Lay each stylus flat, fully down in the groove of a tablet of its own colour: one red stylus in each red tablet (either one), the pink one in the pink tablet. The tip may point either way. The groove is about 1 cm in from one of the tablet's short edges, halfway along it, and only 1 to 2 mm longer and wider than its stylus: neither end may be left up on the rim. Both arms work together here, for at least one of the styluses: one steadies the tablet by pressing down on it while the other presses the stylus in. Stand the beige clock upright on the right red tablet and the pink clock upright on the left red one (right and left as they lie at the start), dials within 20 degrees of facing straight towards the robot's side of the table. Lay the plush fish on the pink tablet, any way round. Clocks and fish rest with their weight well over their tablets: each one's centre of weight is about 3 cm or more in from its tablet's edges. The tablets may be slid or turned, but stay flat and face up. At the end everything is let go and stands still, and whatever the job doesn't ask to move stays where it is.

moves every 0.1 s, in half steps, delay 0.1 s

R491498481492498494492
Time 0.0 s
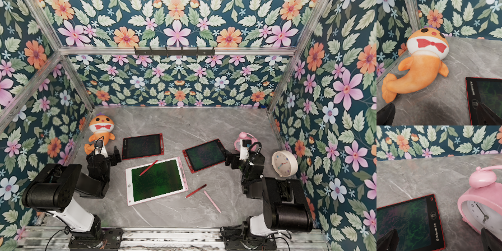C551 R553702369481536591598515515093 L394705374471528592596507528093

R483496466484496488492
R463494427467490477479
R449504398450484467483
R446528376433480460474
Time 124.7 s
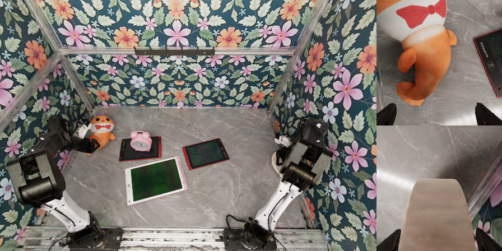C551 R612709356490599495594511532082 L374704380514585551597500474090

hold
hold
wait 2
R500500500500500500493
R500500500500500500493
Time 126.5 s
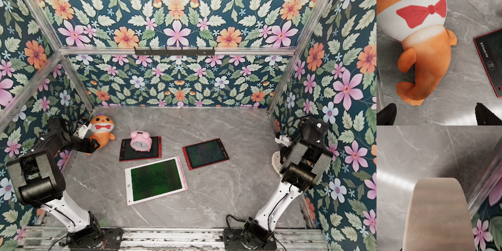C551 R612709356491599496594510532039 L374704380514585551597500474090

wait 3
R500496500
R500490500
R500474500
R500456500
R470438508500490500490
R441428514500478500490
R392432521500460500490
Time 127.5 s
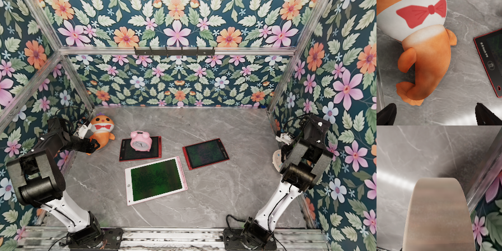C551 R612705357492600496594509534039 L374704380514585551597500474090

R359434530500448500490
R345444532502442501490
R341460525499440502490
R346478521494442501490
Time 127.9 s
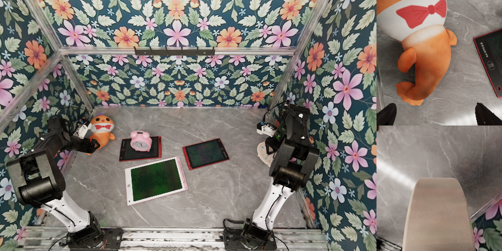C551 R590695364495600496581507559039 L374704380514585551597500474090

R347484522494442501490
R349490523494442501490
R353490528497444500490
R354498534497444500490
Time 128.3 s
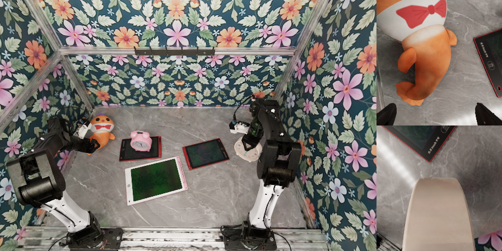C551 R560692369496600495553507584039 L374704380514585551597500474090

R354514537493444500490
R354530534491442499490
R356538531490442497490
R372542525490448497490
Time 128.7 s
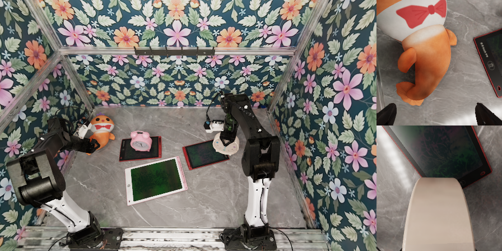C551 R535694376498600494523506597039 L374704380514585551597500474090

R389544522491454499490
R433546509490470497490
R467546501490482497490
R491542496492492497490
